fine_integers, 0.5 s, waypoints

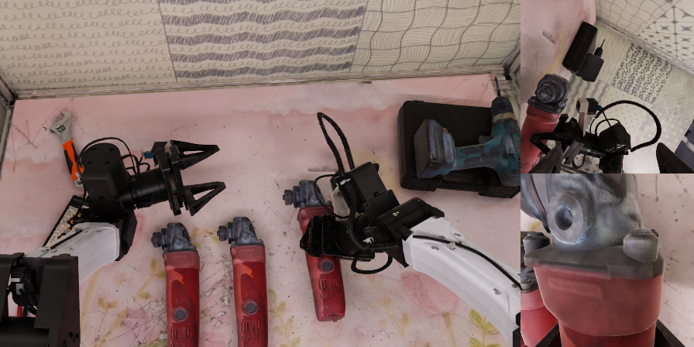R 349 -51 70, 16 42 -89, 5 -91 -41, 66. L 451 138 168, 36 -93 -7, 43 9 90, 75. Camera 59 60 899, 46 0 -89, 0 -100 0
34893,-5134,7000,-27009,-204,-2366,6592,45058,13777,16767,15093,6539,-645,7451

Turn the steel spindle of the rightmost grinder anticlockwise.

34167,-6787,327,-28227,340,-1727,2546,46850,18254,20212,14705,6623,750,8214
